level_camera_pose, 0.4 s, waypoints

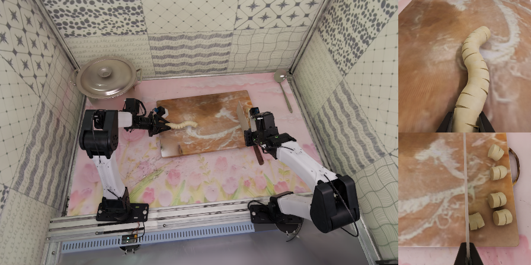R 238 834 490, -11 78 62, 98 0 18, 3. L -131 910 574, 85 48 21, 24 -1 -97, 25. Camera 944, 2 86 51, 100 -2 0
R560708372489578562598500518003 L467727394585548521524499403025

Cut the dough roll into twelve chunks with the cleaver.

R545697375496578563600500507000
